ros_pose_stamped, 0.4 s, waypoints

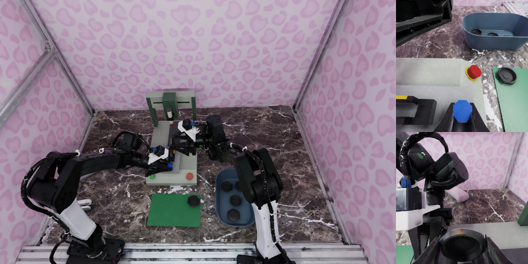R 384 67 178, -7 99 -12, 100 6 -3, 51. L 313 86 95, 11 -87 -48, -99 -12 0, 19. Camera -123 -116 898, 62 10 -78, 12 -99 -3
right_pose: {position: {x: 0.3843, y: 0.0671, z: 0.1779}, orientation: {x: -0.520, y: -0.538, z: -0.445, w: 0.493}}
right_gripper: {position: 0.0507}
left_pose: {position: {x: 0.3129, y: 0.0856, z: 0.0949}, orientation: {x: 0.645, y: -0.570, z: 0.381, w: 0.338}}
left_gripper: {position: 0.0190}

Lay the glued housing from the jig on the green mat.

right_pose: {position: {x: 0.2852, y: -0.0366, z: 0.1672}, orientation: {x: -0.661, y: -0.595, z: -0.327, w: 0.320}}
right_gripper: {position: 0.0387}
left_gripper: {position: 0.0137}
